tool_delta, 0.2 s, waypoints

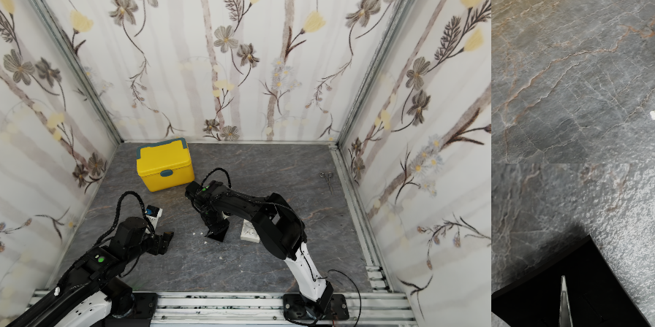R -105 836 371, -1 100 1, 61 2 -80, 8. L -293 784 333, 22 71 67, 95 -1 -31, 82. Camera 886, 1 77 64, 100 -1 0

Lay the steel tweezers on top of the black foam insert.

R502501516497501499520 L500500501500499500501
